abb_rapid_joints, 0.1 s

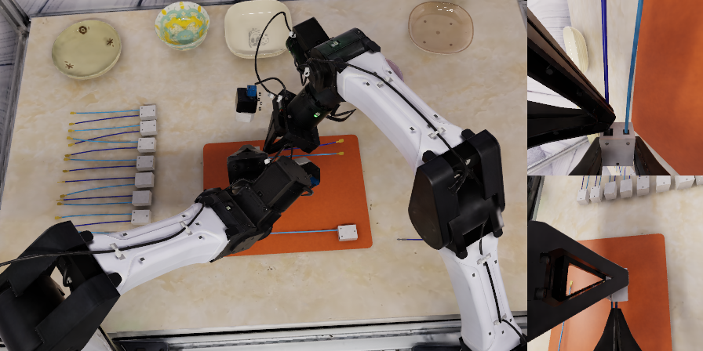R joints 31 137 123 -74 -41 -60, 358 31 103, -27 59 -76, 96 10 -26, 1. L joints -50 100 54 -9 -44 47, 343 71 91, 82 10 -57, -57 -5 -82, 24. Camera 6 12 853, 37 4 -93, 1 -100 -4
T_ROB_R: MoveAbsJ [30.6,136.8,123.3,-74.0,-40.6,-59.5], vmax, fine, tool0;
T_ROB_R: g_MoveTo 0.6;
T_ROB_L: MoveAbsJ [-50.0,100.4,54.0,-8.6,-43.6,47.0], vmax, fine, tool0;
T_ROB_L: g_MoveTo 24.1;

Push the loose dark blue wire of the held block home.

T_ROB_R: MoveAbsJ [30.2,137.1,124.3,-75.4,-39.3,-59.6], vmax, fine, tool0;
T_ROB_R: g_MoveTo 0.0;
T_ROB_L: MoveAbsJ [-49.8,100.4,53.6,-8.5,-44.5,47.0], vmax, fine, tool0;
T_ROB_L: g_MoveTo 0.0;
